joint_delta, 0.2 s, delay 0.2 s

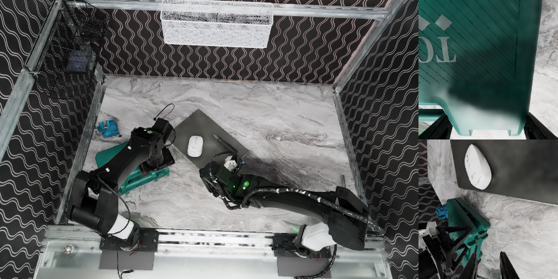R joints 66 89 57 -16 16 106, 213 53 134, 52 48 -70, -52 -48 -71, 25. L joints -20 88 60 -61 -3 -48, 251 228 78, 4 5 -100, 48 -88 -2, 74. Camera -110 44 989, 47 -1 -88, 3 -100 2

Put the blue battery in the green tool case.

R500500500500500500499 L500504506504504504496
